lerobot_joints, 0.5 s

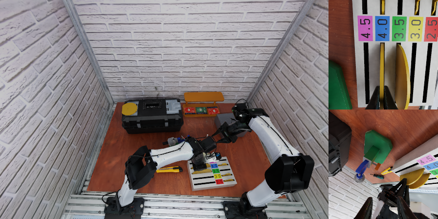R joints 5 95 88 -80 -36 51, 299 -180 207, -1 59 -81, -72 -56 -40, 34. L joints -62 114 92 -52 7 21, 191 -95 98, 2 -29 -96, -99 -12 2, 4. Camera -91 82 894, 65 3 -76, 3 -100 -2
{"right_j1.pos": 5.2, "right_j2.pos": 94.8, "right_j3.pos": 87.7, "right_j4.pos": -79.8, "right_j5.pos": -36.2, "right_j6.pos": 51.4, "right_grip.pos": 39, "left_j1.pos": -61.6, "left_j2.pos": 114.0, "left_j3.pos": 92.0, "left_j4.pos": -52.4, "left_j5.pos": 6.9, "left_j6.pos": 20.6, "left_grip.pos": 4}

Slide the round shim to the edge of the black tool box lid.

{"right_j1.pos": 5.2, "right_j2.pos": 94.8, "right_j3.pos": 87.7, "right_j4.pos": -79.8, "right_j5.pos": -36.2, "right_j6.pos": 51.4, "right_grip.pos": 39, "left_j1.pos": -61.5, "left_j2.pos": 114.1, "left_j3.pos": 92.1, "left_j4.pos": -52.3, "left_j5.pos": 7.1, "left_j6.pos": 20.7, "left_grip.pos": 23}
